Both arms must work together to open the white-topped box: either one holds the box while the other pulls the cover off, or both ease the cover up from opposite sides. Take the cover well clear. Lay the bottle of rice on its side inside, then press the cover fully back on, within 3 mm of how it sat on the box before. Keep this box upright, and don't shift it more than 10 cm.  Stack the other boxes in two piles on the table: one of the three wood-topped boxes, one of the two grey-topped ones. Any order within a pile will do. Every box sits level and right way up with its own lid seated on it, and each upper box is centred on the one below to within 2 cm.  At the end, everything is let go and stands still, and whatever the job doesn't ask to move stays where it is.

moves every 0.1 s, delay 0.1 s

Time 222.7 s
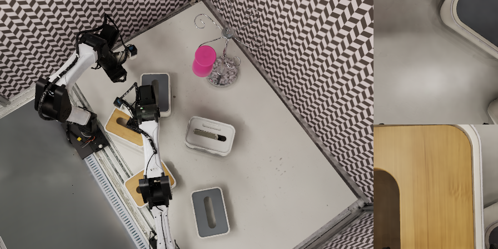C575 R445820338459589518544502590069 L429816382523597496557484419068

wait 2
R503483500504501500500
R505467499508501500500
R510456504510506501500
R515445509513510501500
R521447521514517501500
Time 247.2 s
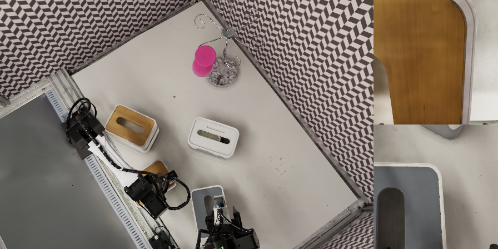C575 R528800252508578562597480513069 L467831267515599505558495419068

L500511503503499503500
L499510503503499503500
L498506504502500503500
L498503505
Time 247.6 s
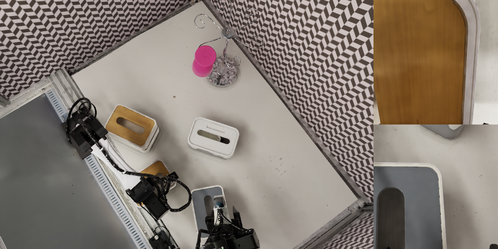C575 R528800252508578562597480513069 L467834267514599507558497419068

L498501504
L498501503
L498501503
L498501503
L497501503501500501460
L497501503501500501460
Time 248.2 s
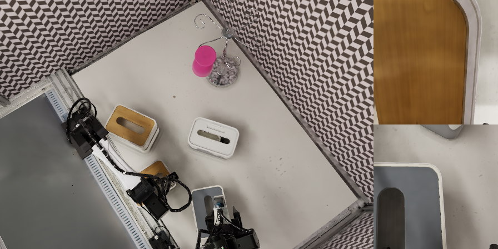C575 R528800252508578562597480513069 L467834267513599507558498419059

L498501503501500501460
L498501502500500501460
L498501502500500501460
L498501502500500501460
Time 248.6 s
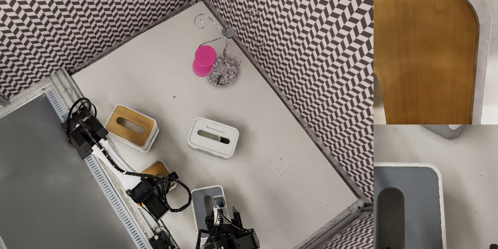C575 R528800252508578562597480513069 L467834267513599507558498419046

L498501502
L498501502
L498501502
L498501502
L499501502
L499501502
L499501501
L499501501
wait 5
L500484502498501498490
L501468503495503495490
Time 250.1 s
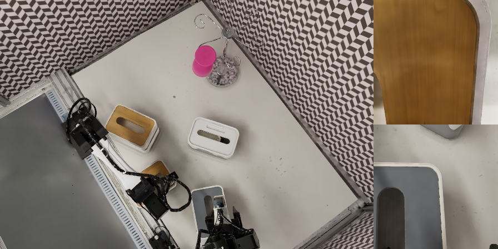C575 R528800252508578562597480513069 L467834268513599507558498418046

L501448508494510494490
L502429509493517492490
L501417513493523489490
L500415517494526489490
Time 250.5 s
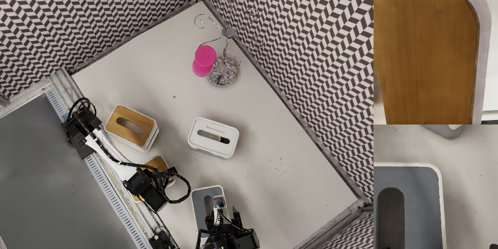C575 R528800252508578562597480513069 L465824272514599502552495415046

L496420523496527488490
L492425527498528489490
L487433532500529489490
L484437535500529489490
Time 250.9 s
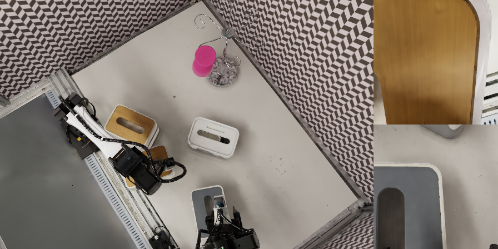C575 R528800252508578562597480513069 L463804281519598494530488405046

L483448536501528489490
L482457536502526489490
L484468529502523491490
L483481530504522493490
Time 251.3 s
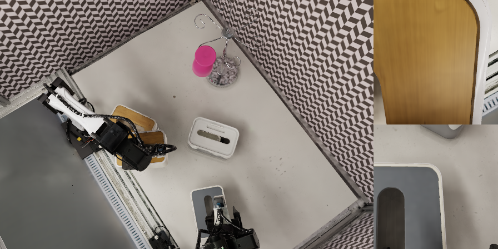C575 R528800252508578562597480513069 L456791293523597490507488401046

L483488531504522493490
L484491530504521493490
L484494529504521492490
L485497527503521492490
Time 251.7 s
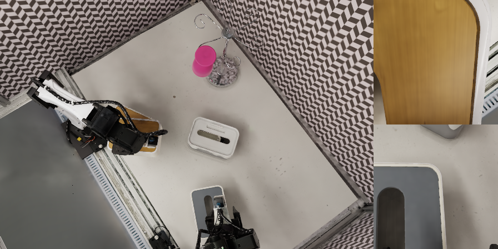C575 R528800252508578562597480513069 L448791305520597490491492401046

L485501526504520493490
L492497518502516493490
L496497512502515491490
L498497509501514491490
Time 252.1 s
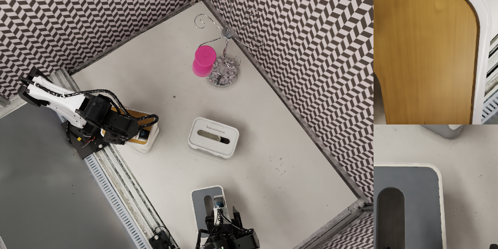C575 R528800252508578562597480513069 L442794314518598491478495403046

L499498509501512491490
L503495507500510490490
L505494505500509490490
L506493503500508490490
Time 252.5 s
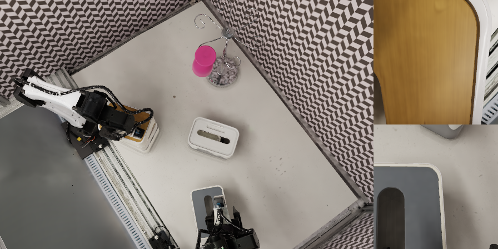C575 R528800252508578562597480513069 L437798318517598491468497405046

L508492502500507489490
L508492502499507489490
L509492502499506489490
L510491502499506490490
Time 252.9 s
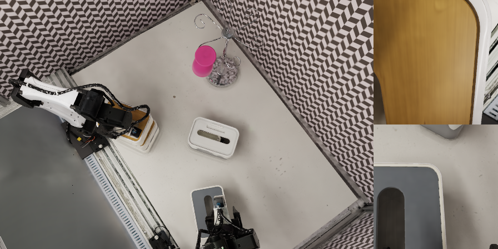C575 R528800252508578562597480513069 L435800321517598491464498407046

L512489499499505490490
L514488498499504490490
L514488497499503490490
L514488497499502490490
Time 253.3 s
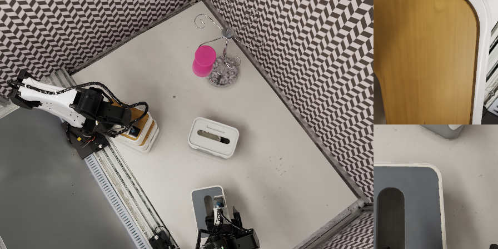C575 R528800252508578562597480513069 L434800322517598490461498408046

L514488497499502490490
L514488497499501490490
L513488497499501491490
L510490497499501493490
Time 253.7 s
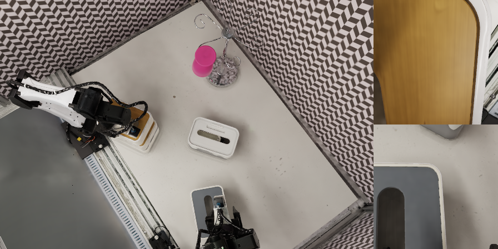C575 R528800252508578562597480513069 L435800321520597490460498408046

L508492498500501495490
L505494499500501496490
L502497500
hold
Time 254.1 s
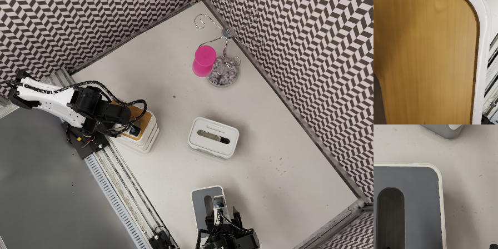C575 R528800252508578562597480513069 L437798321524596489460499408046

hold
hold
hold
L499506500501500504490
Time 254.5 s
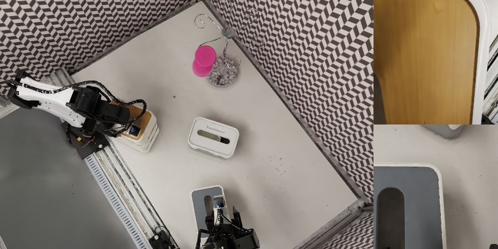C575 R528800252508578562597480513069 L437797321525596489459500409046

L499511500502500507490
L498512501502500507490
L497513501502499507490
L496514501502499508490
L496516501502499509490
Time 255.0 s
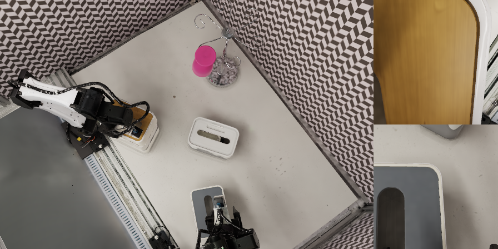C575 R528800252508578562597480513069 L438799321522597490459500409046

L495516501502499508490
L494517502502499509490
L494517502502499509490
L494516502502499509490
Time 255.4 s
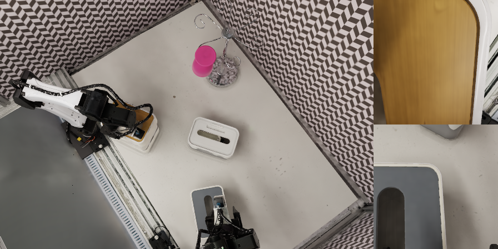C575 R528800252508578562597480513069 L438801321517598491459499409046

L494514501501499508490
L494511501501500506490
L493509501501500505490
L493509501501500505490
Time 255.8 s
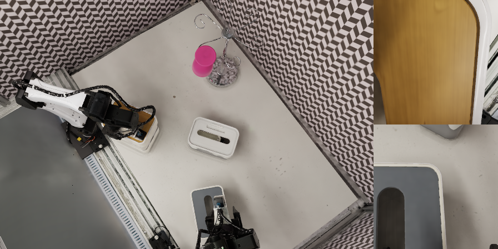C575 R528800252508578562597480513069 L439802321515599492459499409046

L493509502501499505524
L494508502501499504524
L495505501500499503522
L496504501
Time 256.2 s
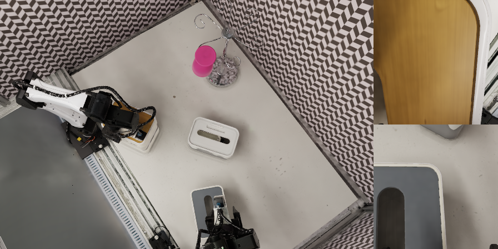C575 R528800252508578562597480513069 L438804321513599493459498409069

L497502500
L498501500
L498501500
L498501500
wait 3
L499487500498500494500
L499473500496500486500
L501459502495499479500
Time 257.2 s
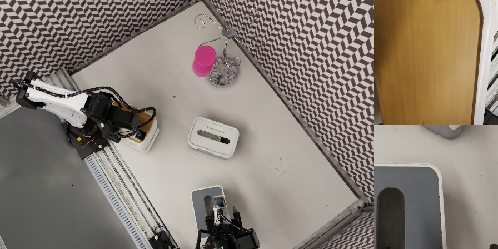C575 R528800252508578562597480513069 L437804321513599493459498409069

L503449503494498475500
L507440510495493476512
L509436517496488480512
L509431522497484481519
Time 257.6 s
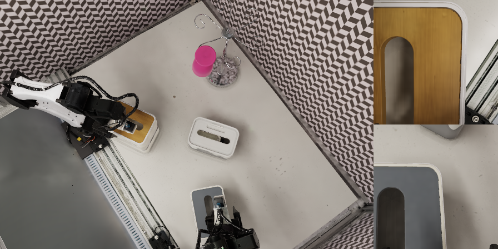C575 R528800252508578562597480513069 L437789323537592488463502407077

L506432523498484482513
L502434523499485482508
L501434524499485482500
L501455517500489488500
